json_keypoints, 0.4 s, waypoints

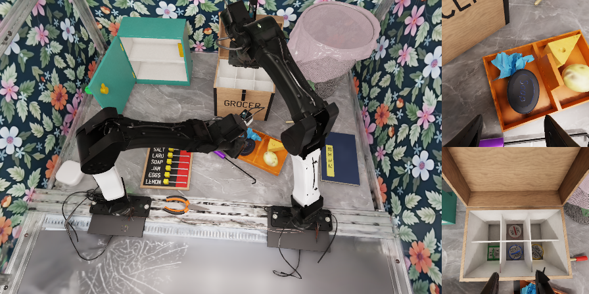R 422 -87 289, 60 -5 -80, -6 -100 2, 34. L 232 -77 98, 47 -42 -78, -66 -75 1, 62. Camera -197 -49 878, 46 3 -89, 7 -100 0
{"right": {"points": [350.6, -81.6, 385.2, 423.8, -60.4, 288.6, 420.8, -114.3, 289.6]}, "left": {"points": [176.0, -27.5, 191.8, 205.0, -108.1, 98.3, 258.8, -46.5, 97.6]}}

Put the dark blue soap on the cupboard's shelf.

{"right": {"points": [350.8, -81.4, 385.6, 424.5, -59.7, 289.6, 421.5, -114.0, 290.3]}, "left": {"points": [176.8, -38.0, 194.0, 208.6, -120.6, 103.3, 262.9, -59.6, 103.6]}}
